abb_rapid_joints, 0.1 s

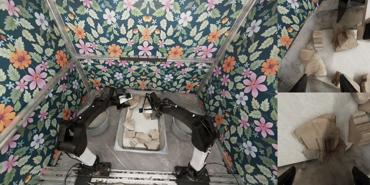R joints 37 106 86 -45 14 -63, 379 -71 141, 45 5 -89, 88 12 46, 91. L joints -10 91 68 -21 38 53, 395 126 215, 43 -71 -56, -90 -29 -33, 52. Camera -118 34 865, 69 2 -72, 4 -100 1
T_ROB_R: MoveAbsJ [37.1,105.7,86.4,-45.4,14.0,-63.2], vmax, fine, tool0;
T_ROB_R: g_MoveTo 91.2;
T_ROB_L: MoveAbsJ [-9.8,90.6,68.5,-21.0,38.0,52.9], vmax, fine, tool0;
T_ROB_L: g_MoveTo 51.9;

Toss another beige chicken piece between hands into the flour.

T_ROB_R: MoveAbsJ [36.2,108.0,83.8,-39.9,13.2,-64.2], vmax, fine, tool0;
T_ROB_R: g_MoveTo 91.9;
T_ROB_L: g_MoveTo 53.1;
